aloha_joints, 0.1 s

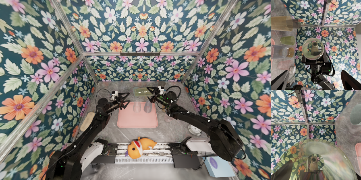R joints 30 81 44 37 -19 91, 360 -39 283, 66 75 -3, -3 -1 -100, 81. L joints -13 60 31 29 42 -91, 297 116 288, 56 -83 -2, 2 -1 100, 92. Camera -46 64 803, 63 0 -78, -1 -100 0
[-0.231, 1.049, 0.543, 0.515, 0.736, -1.589, 0.99, 0.522, 1.420, 0.762, 0.648, -0.336, 1.586, 0.87]

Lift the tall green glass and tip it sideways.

[-0.231, 1.049, 0.543, 0.515, 0.736, -1.589, 1.00, 0.524, 1.422, 0.764, 0.656, -0.334, 1.589, 0.70]
